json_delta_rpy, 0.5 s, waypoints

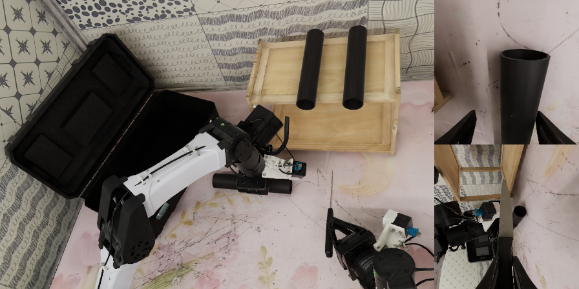R 290 -148 101, 76 61 -23, -19 -13 -97, 18. L 426 30 41, 20 -1 -98, -98 3 -20, 68. Camera 0 -205 866, 50 36 -79, 19 -93 -30

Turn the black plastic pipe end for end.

{"right": {"position": {"x": 0.1, "y": 0.0, "z": 0.1}, "grip": 0.00}, "left": {"position": {"x": -10.6, "y": 2.4, "z": -14.3}, "rotation": {"roll": 0.8, "pitch": 3.1, "yaw": -0.2}}}
